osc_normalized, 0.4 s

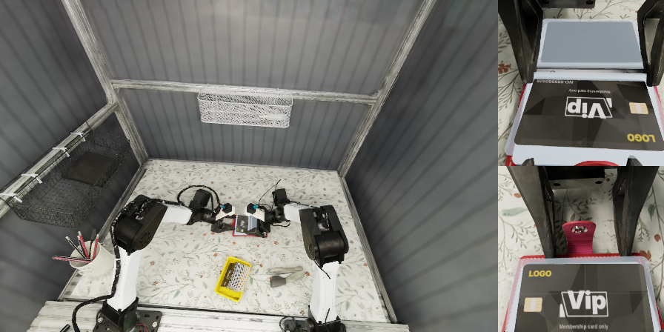R 371 -73 26, 1 82 -57, 100 0 1, 84. L 375 3 16, 5 -88 -47, -100 -5 -1, 55. Camera -78 -69 843, 70 1 -71, 5 -100 3

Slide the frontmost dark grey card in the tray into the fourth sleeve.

[0.000, 0.000, -0.002, -0.003, -0.003, 0.001, -0.71, -0.009, -0.021, 0.042, 0.021, 0.026, -0.033, -0.16]
